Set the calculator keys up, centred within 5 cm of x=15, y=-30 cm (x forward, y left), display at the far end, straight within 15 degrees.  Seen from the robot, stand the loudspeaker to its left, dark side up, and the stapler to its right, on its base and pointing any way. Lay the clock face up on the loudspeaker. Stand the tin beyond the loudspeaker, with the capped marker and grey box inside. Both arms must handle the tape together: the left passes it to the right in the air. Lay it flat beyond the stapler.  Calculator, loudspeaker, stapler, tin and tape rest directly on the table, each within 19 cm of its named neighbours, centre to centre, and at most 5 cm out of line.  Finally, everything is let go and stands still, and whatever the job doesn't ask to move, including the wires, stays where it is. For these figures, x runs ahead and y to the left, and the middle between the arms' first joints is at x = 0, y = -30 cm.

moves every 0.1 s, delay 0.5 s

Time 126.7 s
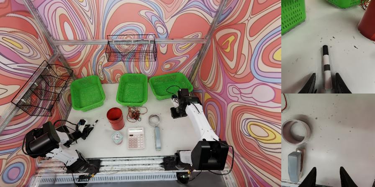C551 R556682348495597524598501519040 L399719344549547573583500444033

L502502494
L502501496
L501500498
L501500499500502501472
L501500499500502501472
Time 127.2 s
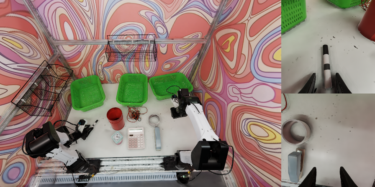C551 R556682348495597524598501519040 L398719343549547574584499445033

L501499499500501501488
hold
hold
hold
hold
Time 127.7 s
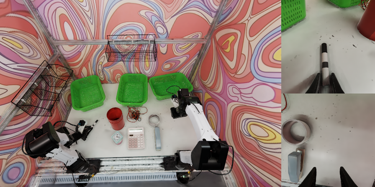C551 R556682348495597524598501519040 L399719342549547573583498445011

L498499501
L498500502
L498500501
L498500501
L498500501
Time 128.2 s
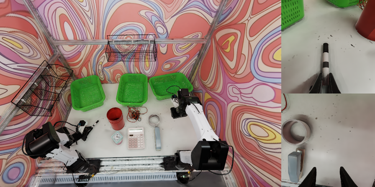C551 R556682348495597524598501519040 L399719341550547573583498445011

L498500501
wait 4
L502491503498500502490
L505480505496500503490
L511461507490500506490
L518450506483500507490
L522446498476498507490
L521451488469495506490
